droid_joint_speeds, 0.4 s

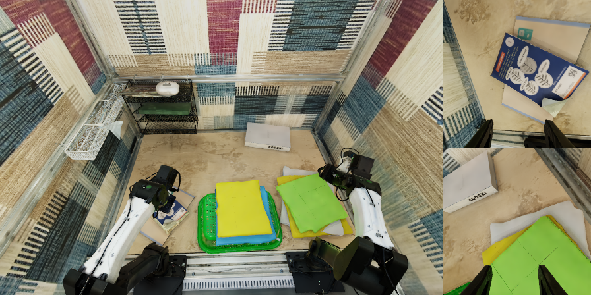R joints -27 64 52 -36 -19 11, 303 -400 186, 69 0 -72, -38 -86 -35, 50. L joints -17 59 56 -73 -21 5, 202 305 172, 31 28 -91, -28 -89 -37, 54. Camera -112 60 890, 63 -1 -77, -3 -100 -1

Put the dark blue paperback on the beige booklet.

done
